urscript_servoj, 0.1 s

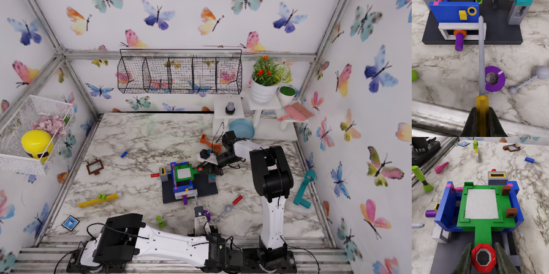R joints 15 120 78 -41 -60 -82, 337 -59 89, -17 86 -48, 98 19 0, 24. L joints -93 125 95 -73 -42 -110, 94 -66 87, 68 13 -72, 20 -98 1, 14. Camera -125 -75 881, 63 -1 -77, 0 -100 1
servoj([0.2704, 2.0881, 1.3552, -0.7162, -1.0498, -1.4258]) # right
rq_move(191) # right
servoj([-1.6203, 2.1775, 1.6516, -1.2736, -0.7354, -1.9258]) # left
rq_move(218) # left

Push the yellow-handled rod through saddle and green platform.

servoj([0.2881, 2.0646, 1.3341, -0.6964, -1.0443, -1.4005]) # right
rq_move(255) # right
rq_move(255) # left
